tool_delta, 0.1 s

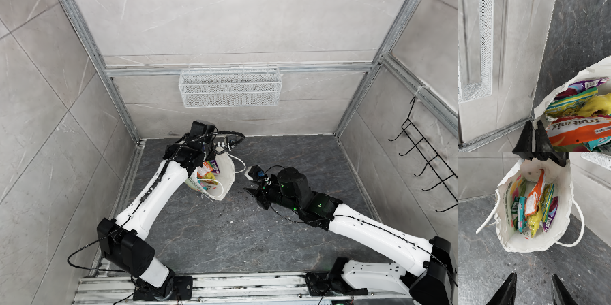R 67 632 377, -70 44 56, 55 -17 82, 36. L -87 581 534, 5 60 80, 21 77 -60, 3. Camera 903, -1 77 64, 100 1 0

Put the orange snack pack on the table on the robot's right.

R503500523498502501499 L500497494503502499497
